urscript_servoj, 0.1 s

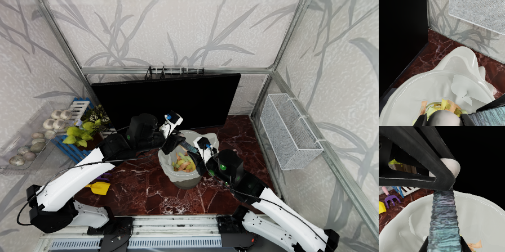R joints 47 45 50 -18 -1 0, 209 -79 344, 67 72 -21, 73 -68 0, 23. L joints -51 82 95 -41 4 -1, 252 -32 389, 50 -73 -47, -81 -58 4, 33. Camera -122 -65 894, 65 -1 -76, -1 -100 0
servoj([0.8207, 0.7823, 0.8712, -0.3113, -0.0130, -0.0016]) # right
rq_move(193) # right
servoj([-0.8983, 1.4285, 1.6497, -0.7222, 0.0694, -0.0183]) # left
rq_move(166) # left

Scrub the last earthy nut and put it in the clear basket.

servoj([0.8296, 0.7860, 0.8810, -0.3236, 0.0025, 0.0011]) # right
rq_move(255) # right
servoj([-0.8417, 1.3926, 1.5503, -0.6510, 0.1266, 0.0160]) # left
rq_move(255) # left
